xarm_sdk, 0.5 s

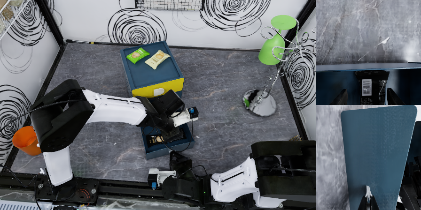R 140 -46 46, 83 35 -44, 41 16 90, 4. L 239 -58 41, 17 -47 -86, -94 -34 0, 53. Camera -117 -7 763, 54 4 -84, 7 -100 0
right.set_servo_cartesian([139.8, -46.4, 45.8, 115.9, -0.4, 112.7])
right.set_gripper_position(38)
left.set_servo_cartesian([239.0, -57.8, 41.5, -179.8, -30.1, -70.4])
left.set_gripper_position(487)

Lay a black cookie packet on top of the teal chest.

right.set_servo_cartesian([139.7, -46.4, 45.6, 116.0, -0.3, 112.7])
right.set_gripper_position(0)
left.set_servo_cartesian([232.5, -53.0, 22.6, -180.4, -28.8, -70.1])
left.set_gripper_position(444)
